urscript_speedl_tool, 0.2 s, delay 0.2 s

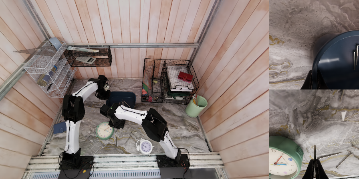R -121 820 326, -2 100 1, 97 2 -23, 2. L -234 827 574, 19 98 11, 98 -18 -5, 5. Camera 882, 0 77 63, 100 1 0

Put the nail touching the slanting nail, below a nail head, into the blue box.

speedl(in_tool([0.004, 0.003, 0.001, -0.02, 0.01, 0.04]), a=5) # right
rq_move(255) # right
speedl(in_tool([0.000, 0.000, 0.000, 0.00, 0.00, 0.00]), a=5) # left
rq_move(255) # left
